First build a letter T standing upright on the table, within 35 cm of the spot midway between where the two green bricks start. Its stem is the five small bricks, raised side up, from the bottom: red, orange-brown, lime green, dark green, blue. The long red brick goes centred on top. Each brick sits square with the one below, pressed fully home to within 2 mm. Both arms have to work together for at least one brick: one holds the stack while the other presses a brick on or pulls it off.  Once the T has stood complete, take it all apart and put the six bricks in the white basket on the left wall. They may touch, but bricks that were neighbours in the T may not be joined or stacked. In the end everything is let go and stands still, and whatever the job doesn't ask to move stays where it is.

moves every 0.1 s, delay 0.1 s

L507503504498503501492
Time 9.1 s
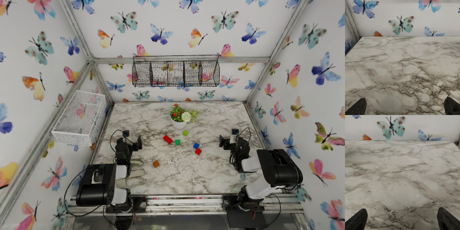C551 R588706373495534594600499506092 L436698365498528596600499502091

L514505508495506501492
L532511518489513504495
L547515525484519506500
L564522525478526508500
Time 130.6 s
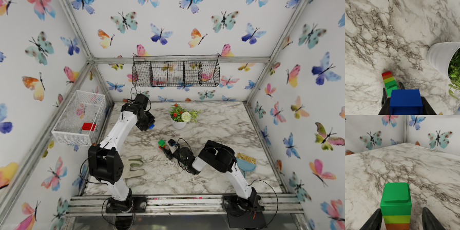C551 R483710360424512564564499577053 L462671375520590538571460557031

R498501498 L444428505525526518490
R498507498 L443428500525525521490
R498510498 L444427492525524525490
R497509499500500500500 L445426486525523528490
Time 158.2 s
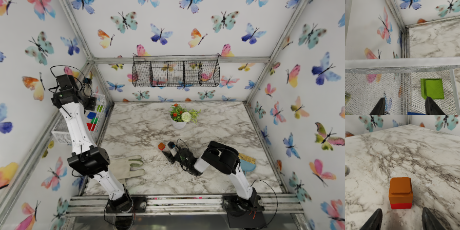C551 R486718355425528560562499579053 L391637380478573565596527502046

L567454501522504479500
L581487506510501469514
L585509508501498464514
L577533510491493462508
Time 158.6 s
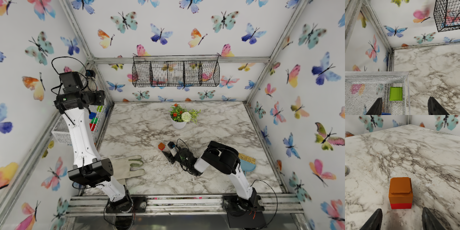C551 R486718355425528560562499579053 L411626380493562578599510501056

L568550510483489461500
L561561507476485464500
L559570505471483466500
L561579497465481470500
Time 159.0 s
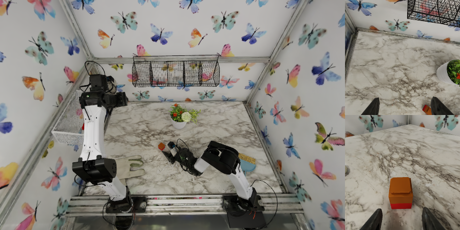C551 R486718355425528560562499579053 L434641384512574566597477509060

L562581489462479473500
L561576478460477478500
L559573471459475483500
L557571461458473489500
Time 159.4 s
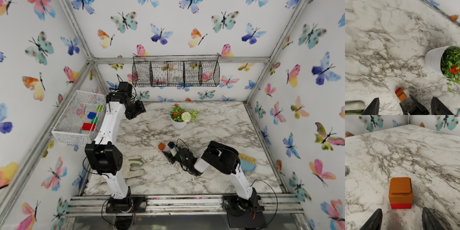C551 R486718355425528560562499579053 L455666383523590538586463535060

L555571453457472493500
L549569447458472499500
L543567445459472503500
L529565455468477504500
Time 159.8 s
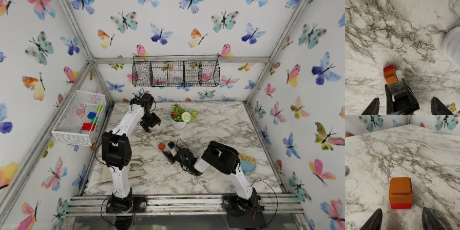C551 R486718355425528559562499579053 L474689372523597505574479563060

L518564465475481504500
L508555479485486502500
L502547492492490501500
L502532498497494500500
